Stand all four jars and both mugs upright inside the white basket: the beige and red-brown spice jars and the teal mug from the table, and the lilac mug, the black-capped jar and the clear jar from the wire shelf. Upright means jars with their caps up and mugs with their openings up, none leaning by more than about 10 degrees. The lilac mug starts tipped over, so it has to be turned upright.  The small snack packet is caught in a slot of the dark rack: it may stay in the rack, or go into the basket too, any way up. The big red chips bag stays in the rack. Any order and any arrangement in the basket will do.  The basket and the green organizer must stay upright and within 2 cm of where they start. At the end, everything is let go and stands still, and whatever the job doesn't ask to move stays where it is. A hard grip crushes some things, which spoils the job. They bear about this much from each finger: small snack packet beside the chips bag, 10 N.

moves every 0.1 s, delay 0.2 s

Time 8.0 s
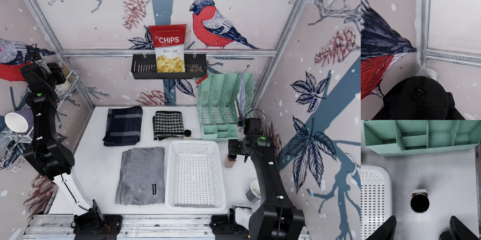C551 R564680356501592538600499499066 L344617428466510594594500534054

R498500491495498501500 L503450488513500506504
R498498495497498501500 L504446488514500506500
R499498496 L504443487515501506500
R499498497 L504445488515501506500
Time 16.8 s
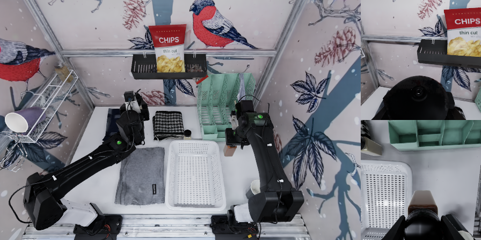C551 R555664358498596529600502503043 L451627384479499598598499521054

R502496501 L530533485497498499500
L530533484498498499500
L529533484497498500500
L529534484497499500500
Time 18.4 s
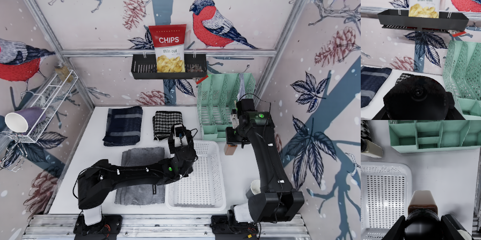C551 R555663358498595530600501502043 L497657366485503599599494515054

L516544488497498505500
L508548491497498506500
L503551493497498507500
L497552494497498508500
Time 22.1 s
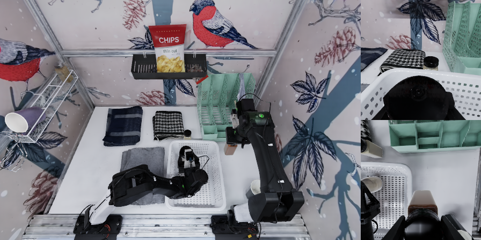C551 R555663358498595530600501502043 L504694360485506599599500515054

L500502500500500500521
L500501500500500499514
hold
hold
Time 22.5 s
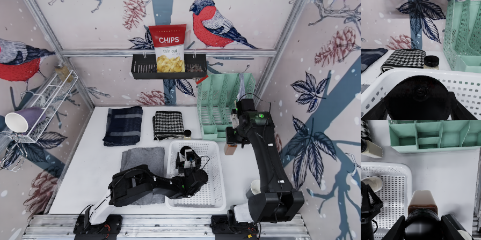C551 R555663358498595530600501502043 L504694360485507599599503515074

hold
hold
hold
L501490500
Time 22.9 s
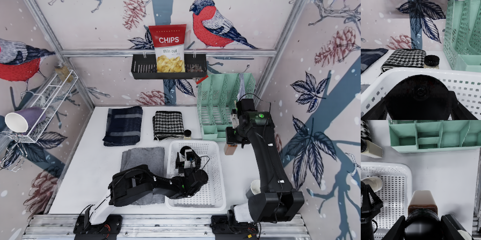C551 R555663358498595530600501503043 L504694360485507599599503515075

L501481499
L502466498
L502451497
L504441497501500496500
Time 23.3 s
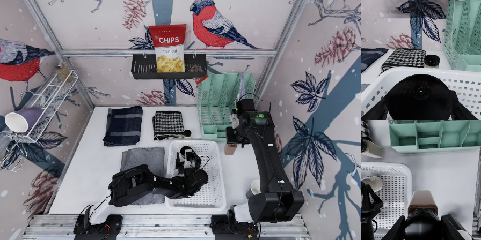C551 R555663358498595530600501503043 L503695360484507599599505515075

L504433497502500494500
L501434497502499495500
L498452497502499497500
L489455501502498498500
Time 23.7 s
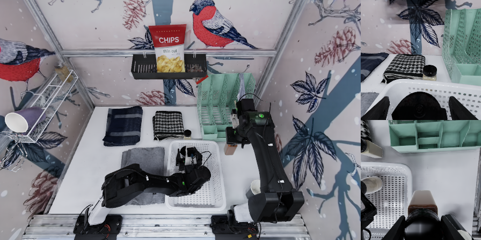C551 R555663358498595530600501503043 L505681360485507599599502515075

L480454505502497499500
L480458506502497499500
L473457509502497499500
L467460513501497500500
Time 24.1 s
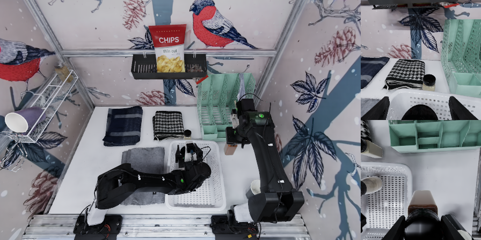C551 R555663358498595530600501503043 L503672359485506599599500515075

R491501496 L461461517501497500500
R483501493 L460459518502498499500
R472502488 L461459518502498498500
R466503482 L462461517502499498500
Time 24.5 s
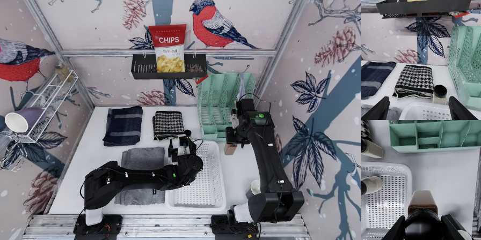C551 R553663358498595530600501504043 L493664364481506598598503519075

R466504478499504499500 L463463517502499498500
R467504477499506499500 L461465517
R470505477499507498500 L461466517503500499500
R472507475498508497500 L461466517
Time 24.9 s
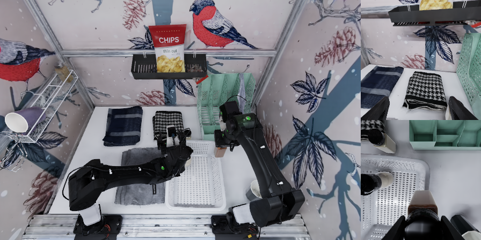C551 R539663355496595530600501509043 L481657369478505597597503522075

R473508475497509497500 L462466517503500499500
R474509476497509496500 L463466517503500498500
R475511477497509496500 L462466516
R474514479497508495500 L462468515502501499500
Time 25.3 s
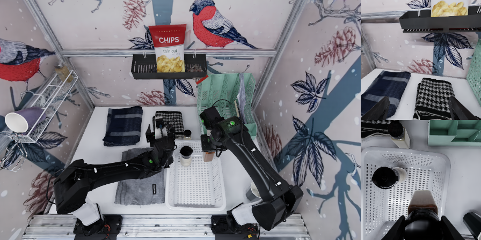C551 R524664348496595530600502509043 L467650376474504597597502526075

R474516482497508494500 L461470515
R474516483497508494500 L462471515500502501500
R476518486498508494500 L462473515499502502500
R477519488500507495500 L463474514
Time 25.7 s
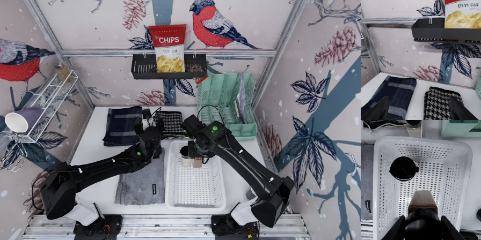C551 R513668342498596527600500509043 L456643381472504596596501528075

R481524492502507497500 L464472514500502501500
R484531496503507498500 L465468514500502500500
R492540500503506498500 L465464514
R495545503503505498500 L464461514502503499500
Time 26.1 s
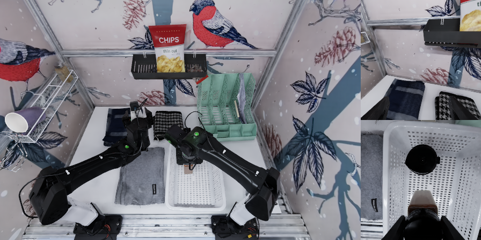C551 R503674338499597526600499507043 L443641387470507595595504530075

R497546505504504500500 L463461512502503499500
R496544507505504501500 L464461512501503499500
R497538507505503501500 L465461512501503499500
R497532506505503501500 L466461512501503499500
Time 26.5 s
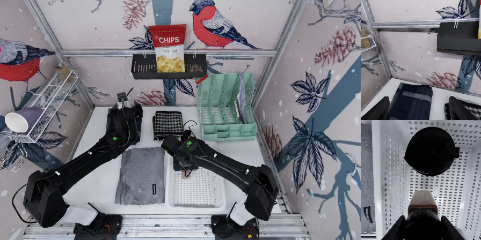C551 R502689338500597526600499505043 L431635393468509594595505532075

R499523505504503500500 L465463511501503500496
R502517504504502499500 L466465511501503500500
R504511502503502498500 L466468512500503500500
R506508501502502497500 L467470514500504501500
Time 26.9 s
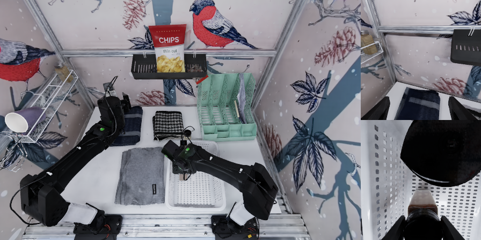C551 R499696340497596529600502504043 L418628398467510594594504533072

R508506500501502496500 L467474516499504501500
R509506499501502496500 L467478516499504501500
R510506498501502495500 L467480516500503501500
R510506498501502495500 L467479516501503502500
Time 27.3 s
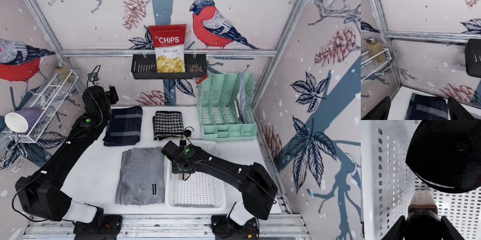C551 R499697340495595530600504504043 L405622403466512593594503534071

R509506498500502496500 L466478516502503502500
R507504498500502497500 L466477516504503502500
R505502499 L465477515505503502500
R503501499 L465477515505503502500
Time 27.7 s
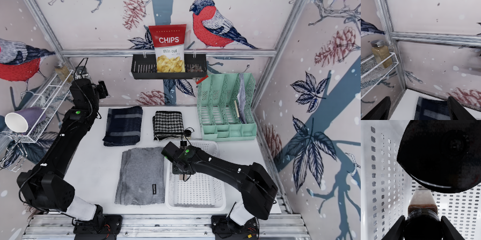C551 R500698340498595531600501503043 L392620409464514592593504536071

R503501498 L465476516506503502500
R502501498 L465476516507503503500
R502501498 L465477515508502503500
R501501498 L464477515509502503500
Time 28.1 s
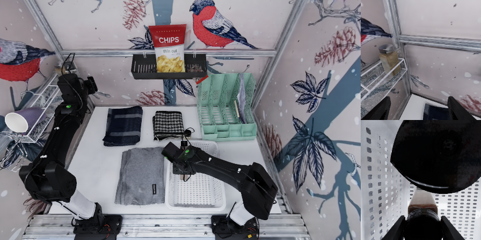C551 R501698340499595531600501501043 L377620415463514592593503537071

R501501498 L464475516511502504500
R501501498 L463472516513502504500
R501501498 L465471515513502505500
R501501499 L469471513513502505500
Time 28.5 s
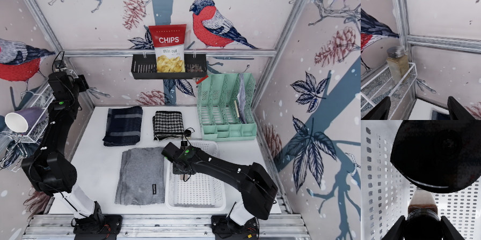C551 R501698340499595531600500501043 L364622421461512591592502539071

R501501499 L476470510513502505500
L482470507513502505500
L485469505512502505500
L487469504512502504500
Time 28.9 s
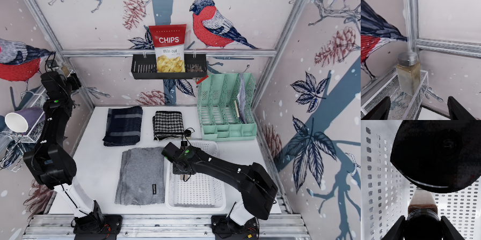C551 R501698340499595531600500501043 L356623425461509592592501539071

L487469503511501504500
L489471502510501504500
L490472501510501504500
L492473500509501504500
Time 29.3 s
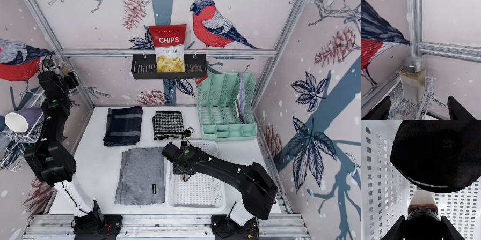C551 R501698340499595531600500501043 L352622427461505592592500539071

L492473500509501504500
L491473500509501504500
L492473499509501504500
L494474498509501503500
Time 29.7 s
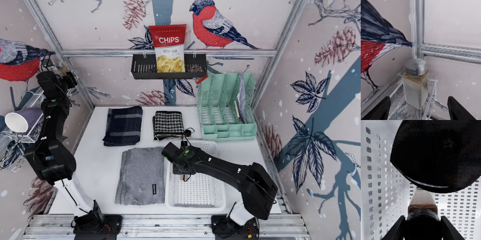C551 R501698340499595531600500501043 L350622428461504592592500539071

L496474497508501503500
L498474497508501503500
L498474497508501503500
L497474497508501503500
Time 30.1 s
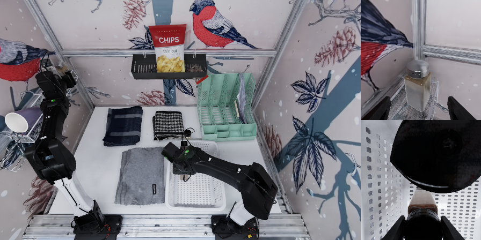C551 R501698340499595531600500501043 L349622428461503592592500539071

L498477497507500503500
L498484498505500502500
L500493499
hold
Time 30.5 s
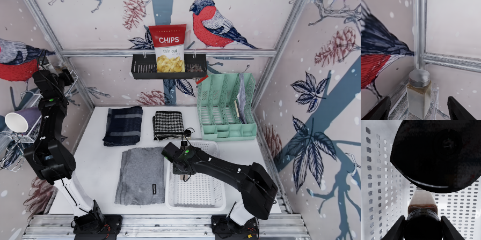C551 R501698340499595531600500501043 L349616428461496592592499539071

hold
hold
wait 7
R500501499500499500519 L496503509
R500501499500499500519 L492505517
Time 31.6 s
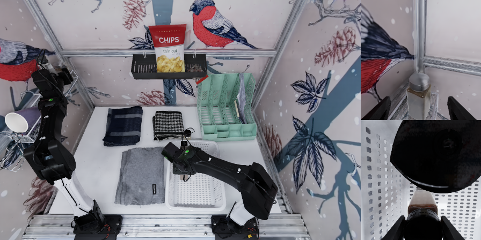C551 R501698340499595531600500502046 L349615428462495592592499538071

R500497499500500500512 L487506530
R499492501 L483512537
R499490501 L484514534496500499500
R498477500502500502500 L488516526495500498500
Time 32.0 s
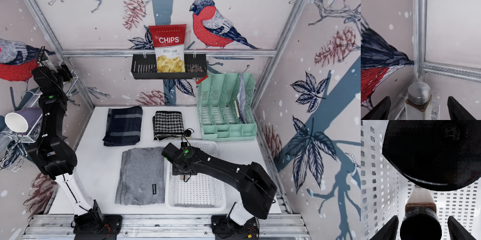C551 R502699339501596529600498502060 L346613436462491592592499539071

R496464499503501503500 L492515519494500498500
R499457497504501504500 L496512511495500499500
R505456494504502505500 L498513506495500499500
R521463490503505504500 L499516503494500498494
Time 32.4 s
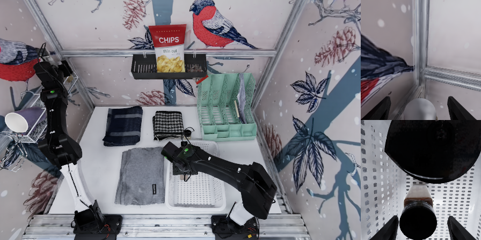C551 R501694338502596528600497503060 L342613443461490592592499539071

R530468489502507504500 L499513503495500499494
R537475489501509503495 L499511503496500499488
R543483489499511502495 L499509503497500499488
R546490489498511500493 L499510503497500499488
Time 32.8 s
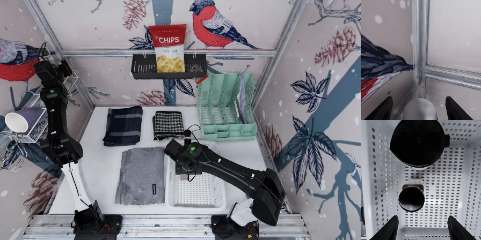C551 R508685335500596529600500500059 L342615443461493592592499539062

R546492488498511500500 L500508502498500500488
R545492488498510500494 L500502499499500500488
R544492488499508500500 L500497497500500501488
R544492489499507500495 L501487490502500501488
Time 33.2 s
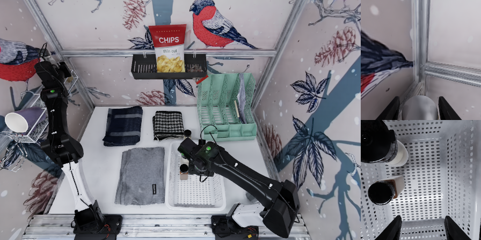C551 R522684332505597524599498489051 L342618444461497592592499539043

R543493489499505500500 L501481485502500501488
R543493489499504501495 L502474478503500502494
R543494488500503501500 L502467474503500502494
R542495488500502500495 L503458468505500502494
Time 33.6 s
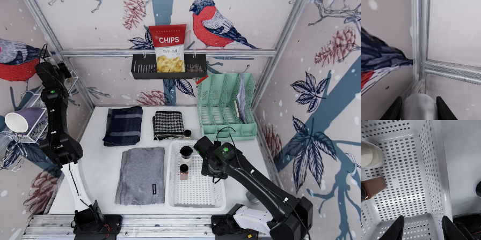C551 R537683329508598521598497479045 L342618443461497592592499539042

R541495488500501500500 L504449464507500503504
R540497488500500500500 L506439459509500504500
R540498488500500500500 L508430456511500505500
R525498491501497500500 L510431463512501505500
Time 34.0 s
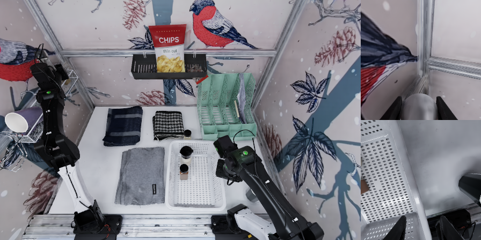C551 R551682326509598518596497471041 L340618437461501592592499539042

R524498492501496500500 L512435468513501505500
R524500493501496500500 L512442473512501505500
R523500494 L511450477511501505500
R520499495503497499500 L510454480510501504500
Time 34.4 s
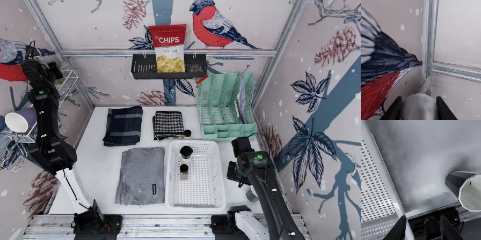C551 R562682323509598515595496468041 L340611432461499592592499539042

R517499497503496500500 L509454480510501504500
R519499497503499499500 L509453480511500505500
R516498499504498499500 L509451480511500505500
R510498501504497499500 L509451480512500505500
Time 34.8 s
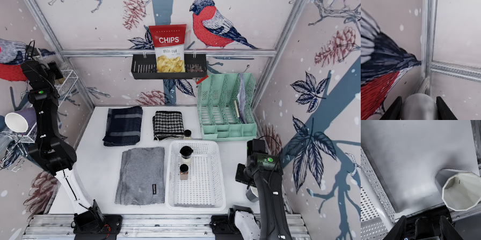C551 R569683320510599513594495465041 L340611432461500592592499539042

R508498502505497499500 L508452480511500505500
R508498503505498499500 L507458483510500504500
R509498503505499499500 L504472490507500503500
R510497504505499498500 L501490498504500501500
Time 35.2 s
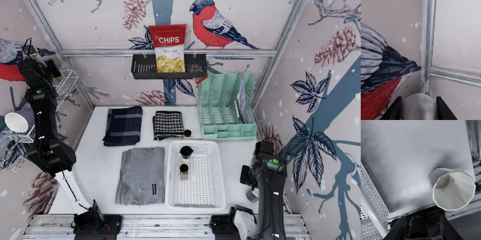C551 R572684319509599512594495467041 L342602428461493592592500539042

R510497505505499498500 L498504504
R509498505505499498500 L498510505
R507498506505500498500 L498511505
R504498506505499498500 L498511506
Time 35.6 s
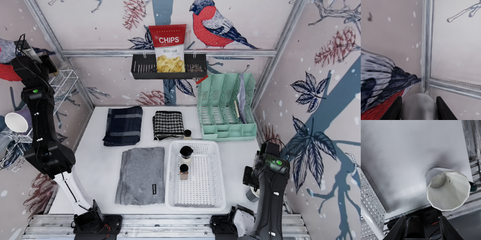C551 R574684318509599512594495466041 L343596426462487591592500539042

R503497506505499499500 L498511505
R503497506505500499500 L498510505
R503497506505500499500 L498510505
R502497506505500498500 L498510505
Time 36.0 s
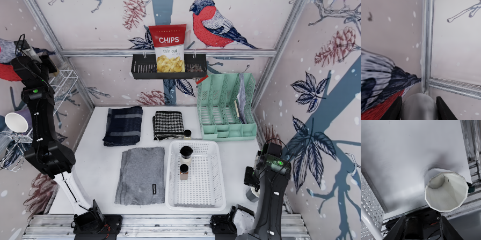C551 R575684318509599512594495467041 L343596426462487591592499539042

R502497505504500498500 L498510505
R501498503504501499500 L498510505
R501498502 L498508504
L499505502
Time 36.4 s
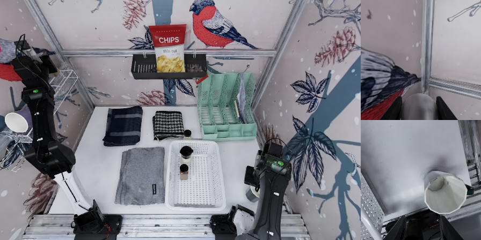C551 R575683319510598515594495467041 L343597426462488591592499539042

L500502501
hold
hold
R501509498499499500500 L509499497499501500500
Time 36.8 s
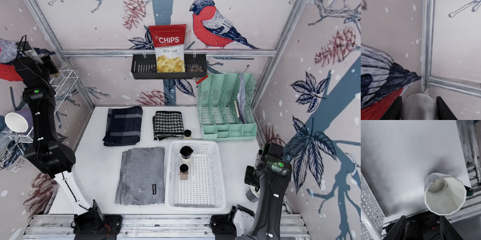C551 R576683319510598517594496466041 L343599427462488592592499539042

R502518497499498500500 L518497494
R503531497500497500500 L531494490499502500500
R504536500501496499500 L544478482502503502500
R505535505502496499500 L555459474506504504500
R505520509503497498500 L543448472510503504500
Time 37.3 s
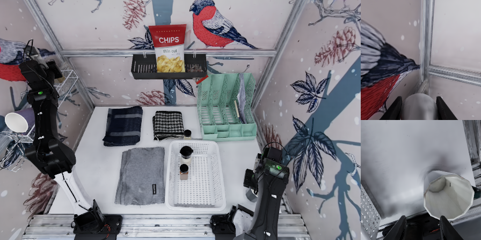C551 R576692317509599514594496467041 L345610429462499592592499538042

R506518512503498498500 L555447476511507503500
R505510510503498498500 L554454485511510502500
R504514507 L566461487509513501500
R503513507 L569464485508512501500
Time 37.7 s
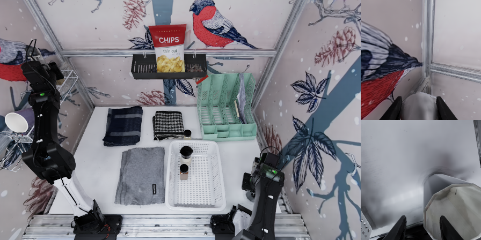C551 R577700318509598516595496468041 L350605423457497590590501543042

R503510506 L556467477507507502500
R502506504 L548467473508504502500
R501501503501499500494 L544468471508502502500
R501501502500499500494 L542469471508501502500
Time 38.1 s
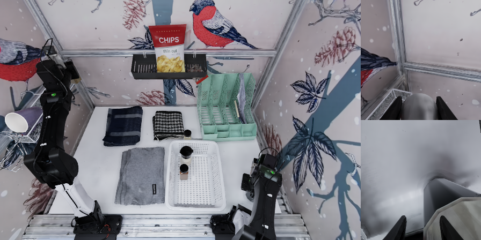C551 R577703320510598517595496469041 L371603423470497595596500530042

R500501500500499500488 L544472472508501502500
R500501500499499500488 L544474473508501502500
R499502499499499500488 L542477473507500502500
R499501499499500500488 L540478473507500502500
